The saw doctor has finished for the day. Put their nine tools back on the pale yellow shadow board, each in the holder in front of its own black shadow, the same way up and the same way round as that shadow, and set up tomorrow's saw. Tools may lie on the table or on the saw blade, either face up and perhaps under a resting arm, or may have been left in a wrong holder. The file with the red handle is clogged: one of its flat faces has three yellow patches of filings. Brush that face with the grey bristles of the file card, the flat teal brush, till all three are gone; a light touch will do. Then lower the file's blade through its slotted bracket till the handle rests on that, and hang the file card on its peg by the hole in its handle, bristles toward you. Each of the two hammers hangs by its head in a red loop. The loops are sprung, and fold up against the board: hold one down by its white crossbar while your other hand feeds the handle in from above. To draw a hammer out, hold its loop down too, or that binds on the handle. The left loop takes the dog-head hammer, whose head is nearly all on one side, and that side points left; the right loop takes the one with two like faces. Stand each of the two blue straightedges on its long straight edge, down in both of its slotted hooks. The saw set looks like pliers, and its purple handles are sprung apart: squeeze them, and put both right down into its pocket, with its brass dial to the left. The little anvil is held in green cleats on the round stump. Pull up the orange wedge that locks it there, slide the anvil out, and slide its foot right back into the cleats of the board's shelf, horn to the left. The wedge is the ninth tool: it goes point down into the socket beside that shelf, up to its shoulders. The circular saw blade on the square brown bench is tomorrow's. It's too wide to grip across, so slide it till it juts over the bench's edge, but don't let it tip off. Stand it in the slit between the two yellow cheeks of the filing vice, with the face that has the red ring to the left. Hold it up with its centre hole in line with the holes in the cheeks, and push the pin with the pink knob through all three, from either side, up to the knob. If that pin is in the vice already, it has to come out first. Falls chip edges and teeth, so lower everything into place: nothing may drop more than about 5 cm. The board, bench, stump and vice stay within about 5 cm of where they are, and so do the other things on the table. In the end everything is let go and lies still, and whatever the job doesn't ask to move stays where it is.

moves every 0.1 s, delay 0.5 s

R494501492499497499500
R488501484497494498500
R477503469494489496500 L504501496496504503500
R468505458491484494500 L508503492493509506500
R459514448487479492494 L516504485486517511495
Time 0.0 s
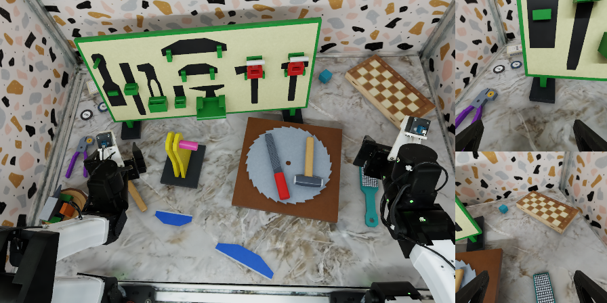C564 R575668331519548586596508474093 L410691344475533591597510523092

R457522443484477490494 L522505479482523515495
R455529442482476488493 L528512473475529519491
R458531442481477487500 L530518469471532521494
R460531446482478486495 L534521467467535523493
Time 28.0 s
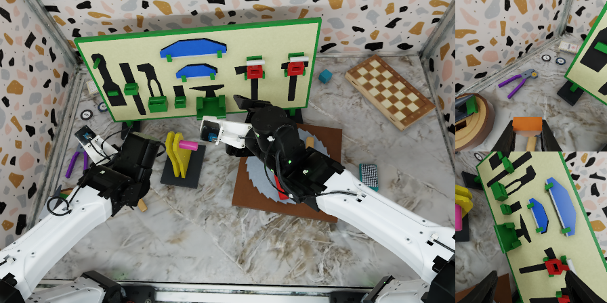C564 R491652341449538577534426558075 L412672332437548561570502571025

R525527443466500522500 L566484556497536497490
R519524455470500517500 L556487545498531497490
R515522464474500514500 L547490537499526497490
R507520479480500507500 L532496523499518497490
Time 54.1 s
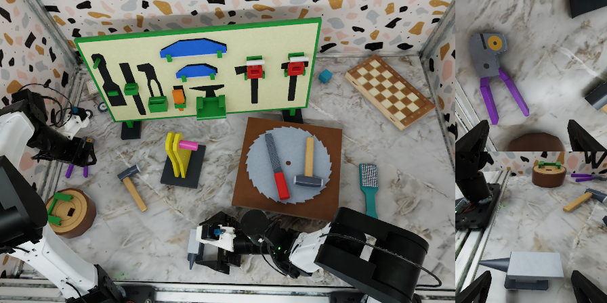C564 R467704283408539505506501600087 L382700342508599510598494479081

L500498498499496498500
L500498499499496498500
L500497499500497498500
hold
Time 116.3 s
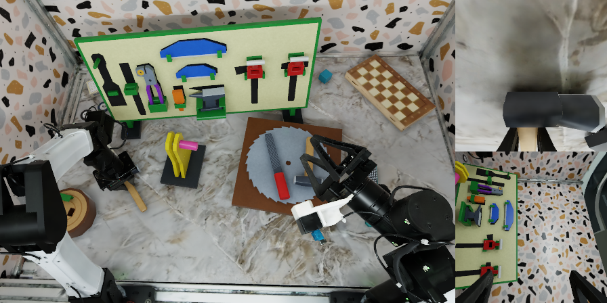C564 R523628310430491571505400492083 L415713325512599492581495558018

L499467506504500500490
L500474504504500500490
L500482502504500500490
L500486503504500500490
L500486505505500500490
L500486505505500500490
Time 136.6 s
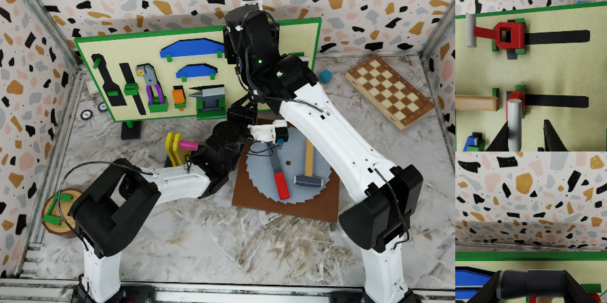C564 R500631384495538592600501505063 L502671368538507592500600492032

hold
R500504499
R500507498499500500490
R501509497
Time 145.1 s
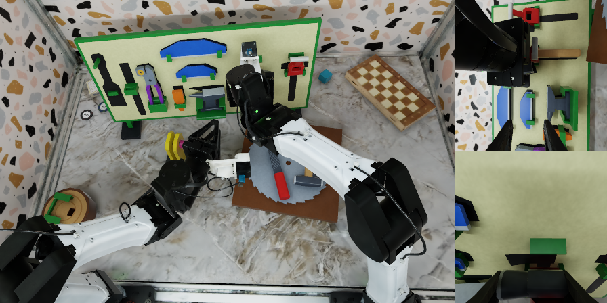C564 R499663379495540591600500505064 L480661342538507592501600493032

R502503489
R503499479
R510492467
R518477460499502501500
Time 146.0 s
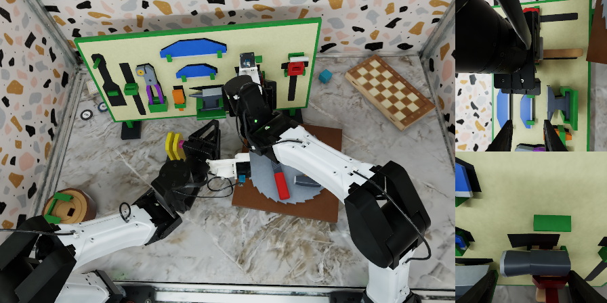C564 R499667373495543590600497506079 L480661342538507592501600493032

R571493458493511501500
R571494456493511500500 L507502498497497495500
R570495455492511500500 L514505496493494491500
R569498454491510500500 L526510493487488483504
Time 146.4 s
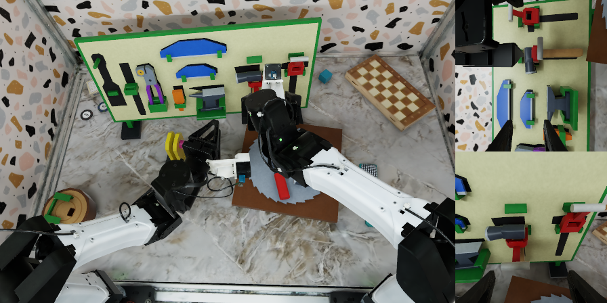C564 R513659358500544590600501500079 L480661342538507592501600493032

R568500453491510500500 L535516489482485477500
R566503451490509500500 L540523487476479471506
R564504450489508500500 L537529487472475468500
R563504450488507500500 L536533485469472466505
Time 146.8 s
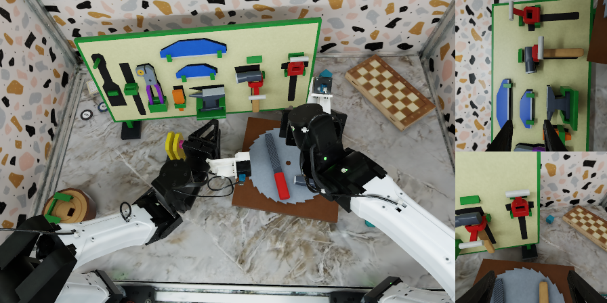C564 R534655344509547588599503488079 L481661342537507593503600492032

R562506450488506500500 L534537483467471466500
R559508450487504499500 L532541480466470467505
R555508450487502499500 L530545477466470468500
R547508454487500499500 L528547474465470470505
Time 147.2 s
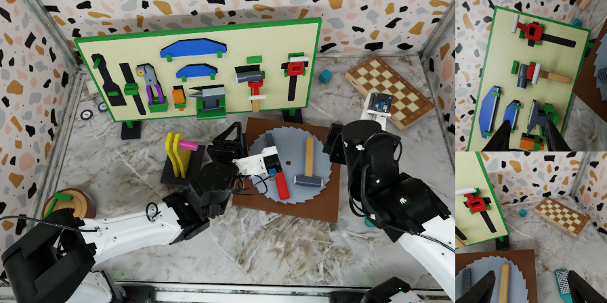C564 R559651328521551583596504473079 L499662339528516595534591475038

R539505458488497500500 L527547472465471471500
R523500469491493501500 L525544471466473473500
R513497478494491501500 L523541470467476475500
R496496490497488501500 L516537471472480481500
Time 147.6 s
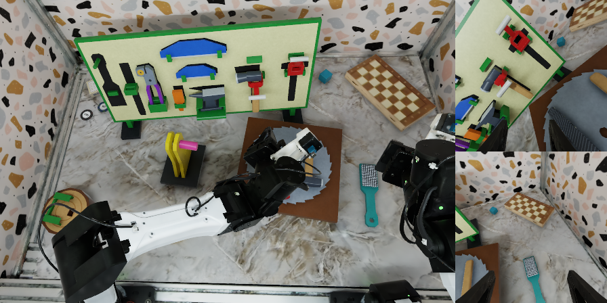C564 R580649315532555577591504459079 L515665336518534592569562463043

R490496497499488501500 L510533473476484487500
R488496500500490501500 L500527477483490495500
R490495500500493500500 L494521481489495501500
R493494500501495500500 L491516484493498505500
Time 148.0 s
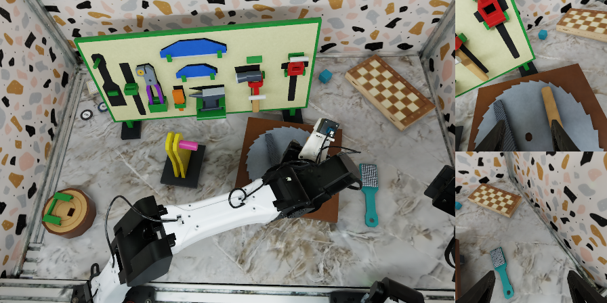C564 R599650300542562566585500447079 L531673333514556582594520471047

R494494499501496500500 L492513487496500507500
R496495499 L493511488497501507500
R497497499 L494510489498502507500
R498498499 L495509491498502506500
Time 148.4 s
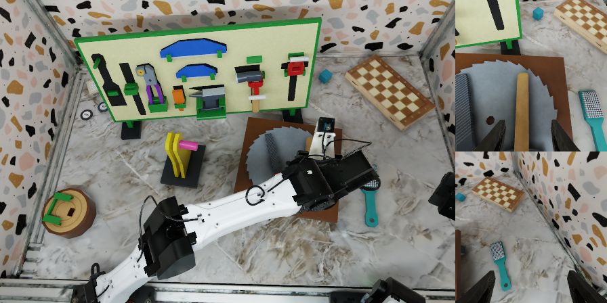C564 R598650299536564567588499453079 L537678328515569571599494485047

L496508494498501505500
L495507498499501504500
L496506500499500503500
L498504500
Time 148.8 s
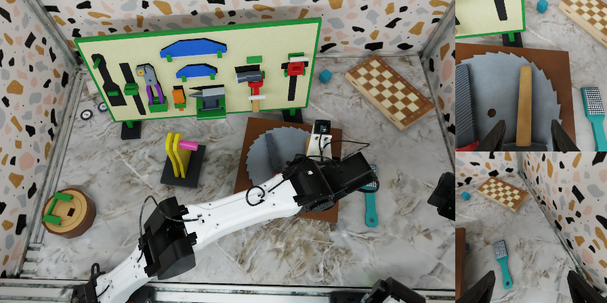C564 R597649299534564569590499456079 L536679327513571569599495486047

hold
hold
L501499501
L501499502
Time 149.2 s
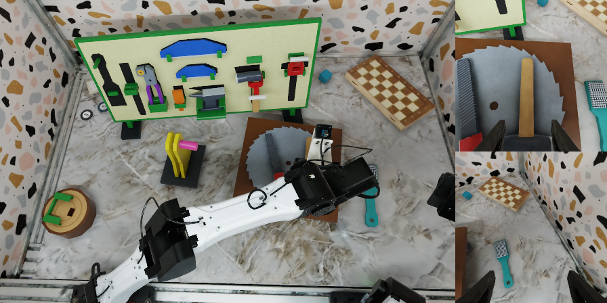C564 R596649299533564569590500457079 L535681325511572568599498485047

L501499501
L501498501
L501496501
L501496501
L501497501
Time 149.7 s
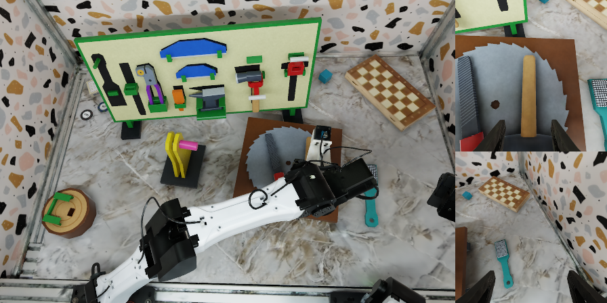C564 R596649299533564569590500457079 L535682325510573568599500485047

L500498501
hold
hold
L501506508
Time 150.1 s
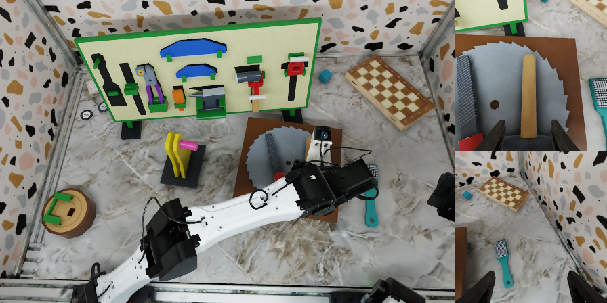C564 R596649299533564569590500457079 L535682325510573568599500485047

L502514514
L504520519
L503524523501501500500
L502521522
L503517518
L503512511
L503510506
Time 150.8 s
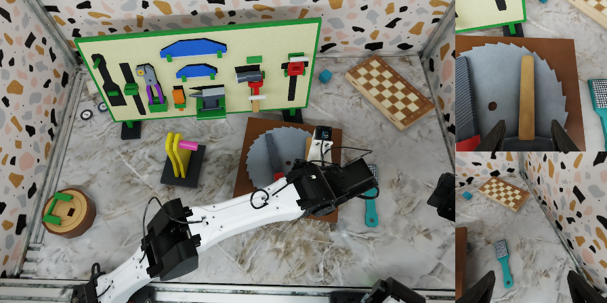C564 R596649299533564569590500457079 L535684326510573568599500485047

L502507503
L501506503
L500506503
L500506503
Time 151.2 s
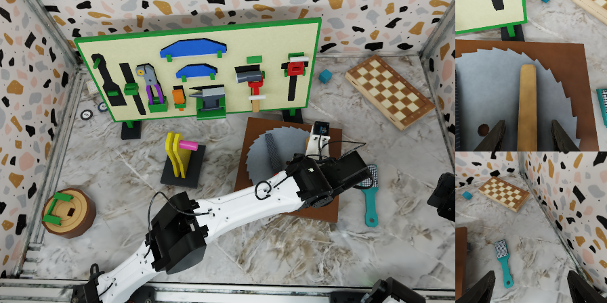C564 R596649299533564569590500457079 L536689332510572569599500485047

L499506502
L499506502
L499504501
hold
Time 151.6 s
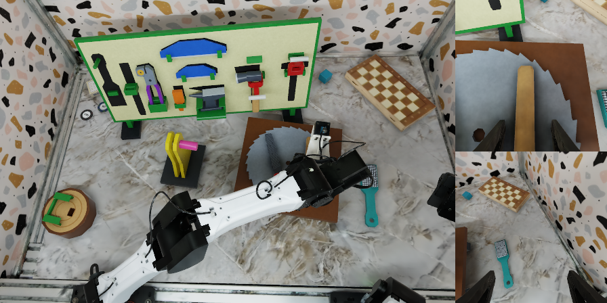C564 R596649299533564569590500457079 L537689332511572569599500485047

hold
hold
L500500499500500500460
L500500499500500500460
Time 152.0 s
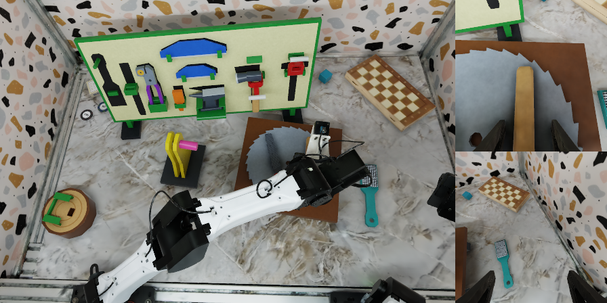C564 R596649299533564569590500457079 L537690333511572568599500484047

L499500499500500500473
L500500499500500499482
L500500499500500499482
L500500499500500499482
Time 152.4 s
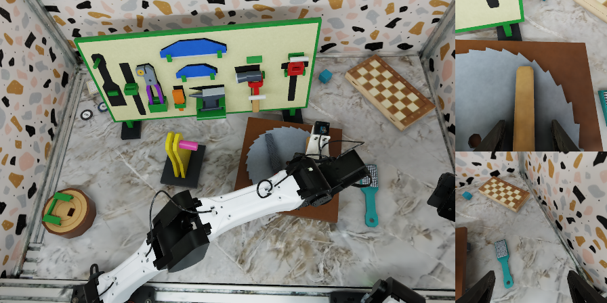C564 R596649299533564569590500457079 L537691333511572568599500484037

L499490499
L499480498
L500470498
L500461499
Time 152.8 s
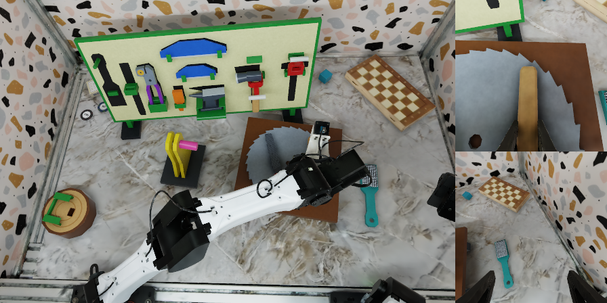C564 R596649299533564569590500457079 L537691333511572568599500484018

L500466500
L497478499
L496490498
L497491499
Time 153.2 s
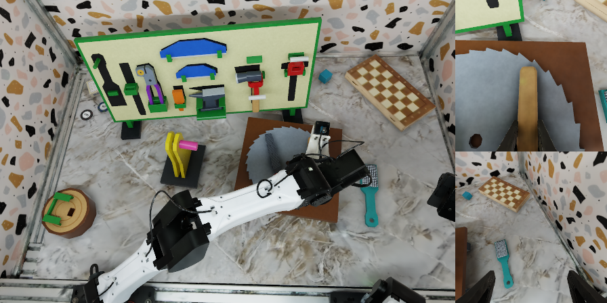C564 R596649299533564569590500457079 L536690333511573568599500484018

L499489500
L501488501
L501488501
L501491501
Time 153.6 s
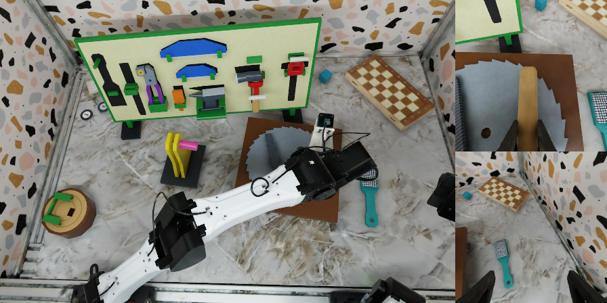C564 R596649299533564569590500457079 L537683333512573568599499483018

L500494500
L500495501
L500495501
L499497500
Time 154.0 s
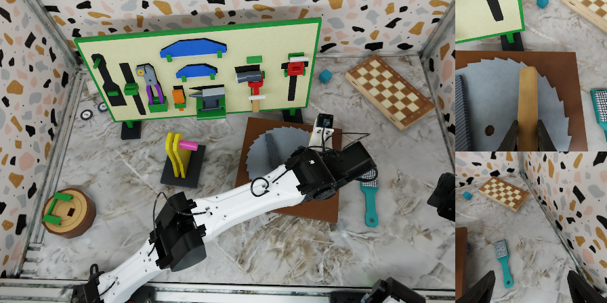C564 R596649299533564569590500457079 L537683332511573567599500483018

L499498500
L499498500
L499498500
L499498500
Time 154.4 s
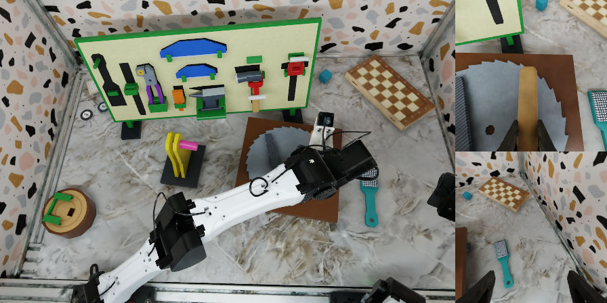C564 R596649299533564569590500457079 L537681333512573568599500483018

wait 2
R491499503501496499500 L495496500496498497490
R481498506502491498500 L491493501492496493490
R463496511503483497500 L483487501483494486490
R452496514504479496500 L476480502476491480490
R441496517504474495505 L470471501469489473490
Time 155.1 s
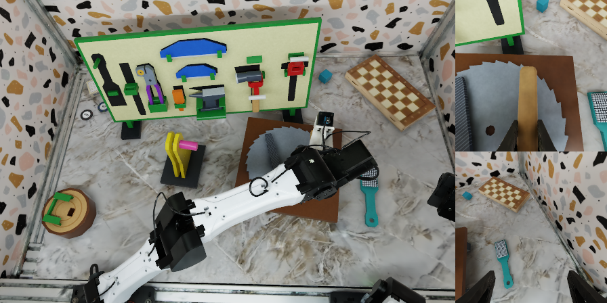C564 R596649299533564569590500457079 L537681333511572568599500484018

R438497518505473494505 L468467498465487469490
R437498520505473493505 L469470493462488467490
R438497521505474492500 L473475488460489466490
R437496524506474492500 L476479484458490466490
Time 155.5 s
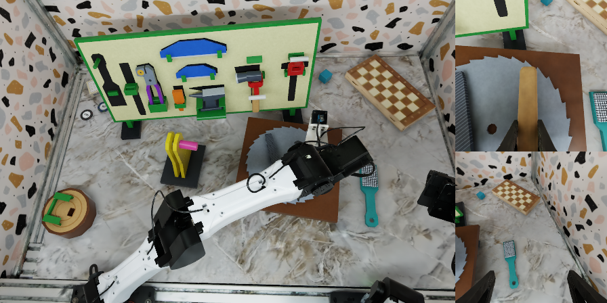C564 R588646301525560576595498470079 L534682334512577562599494489018

R436496526506473491500 L479477483458490465490
R434493527508471491500 L480474482458491464490
R432489526509469491500 L480469482458491463490
R428484525511467492505 L481464483459491461490
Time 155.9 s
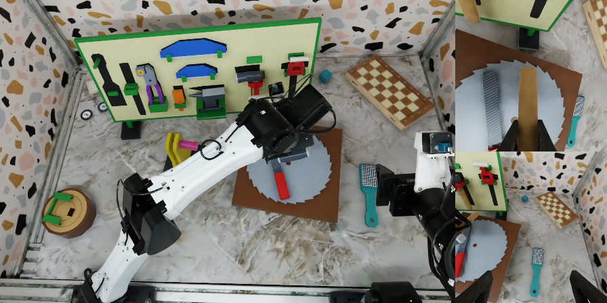C564 R565643307498554584600493507085 L522672339526587541593466512018

R423480523512464492505 L482461483459490460490
R421480521512462493505 L485460484462491461490
R420483519512461492500 L488458486465492462490
R425482515512463494500 L494459488472495466490
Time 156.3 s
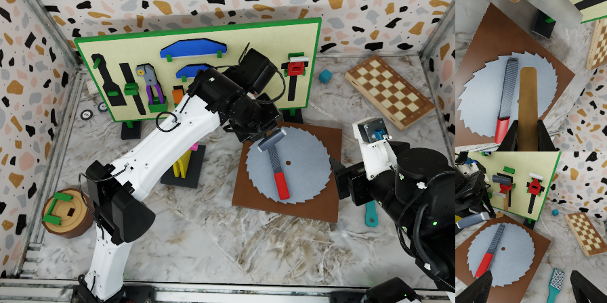C564 R544643315476552582592485536086 L510668341547587514577452543018

R429484512511464494500 L497461489477497471490
R443489508509470495500 L503466489486500478490
R454493504507475495500 L506471489491502483490
R471498498504483497500 L507475489495503487490
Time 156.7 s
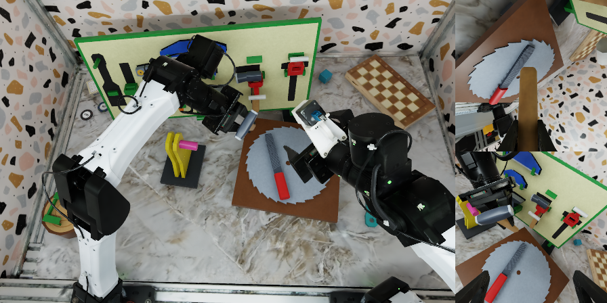C564 R519640326452551571570473566092 L498662342572569493549457576018

R483501495502488498500 L506478490496504489490
R492504494501493498500 L505480490497504490490
R494505495500495498500 L504481490497504490490
R495505496500496499500 L503483492498503491490
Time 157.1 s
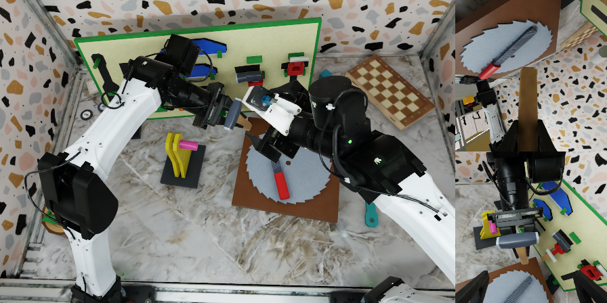C564 R502635332437548561549465580092 L496659342582557488538463585018

R495505496499496499500 L502486493498502493490
R495505497499497499500 L502491495499502495490
R497505498 L501497498499501497490
R498504499
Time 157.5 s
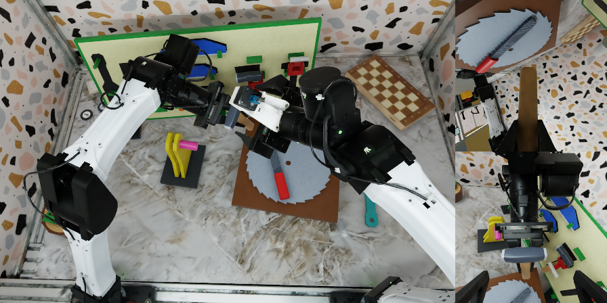C564 R498634333432547556541461582092 L497657341584553486537464585018

R500503500 L500503501
R500502500 L500502502
R501502500 L500502502
L500502501
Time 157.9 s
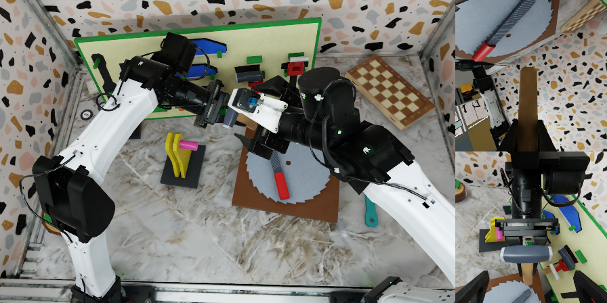C564 R497634332431547554539461583092 L497652339587547484536462585018

L500502501
hold
hold
hold
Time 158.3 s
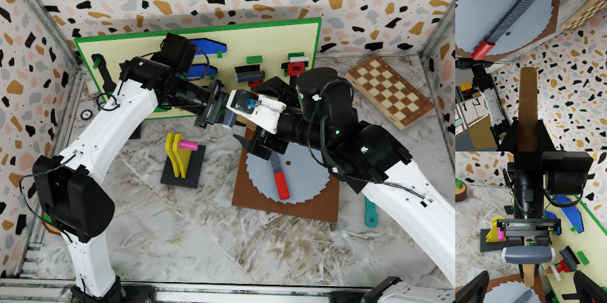C564 R497635332430548553538461584092 L497652339587546484536462585018

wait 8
R496502502499500499500
R493505504498500498500
R489507506498500498500
R488507507498500498500
R489506508
R489504509
R489504509
R488503510
R491498508
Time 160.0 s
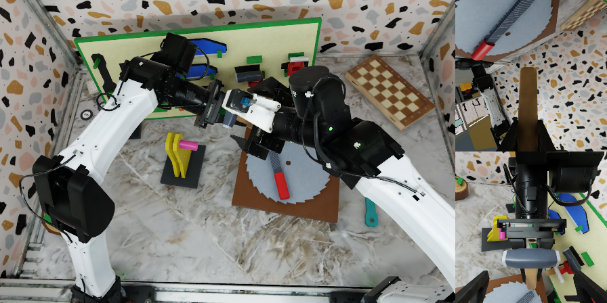C564 R494638333431551551536463586092 L497652339587546484536462585018

R494494507502502502500
R496490505502502502500
R496490505502502502500
R497493504502502502500
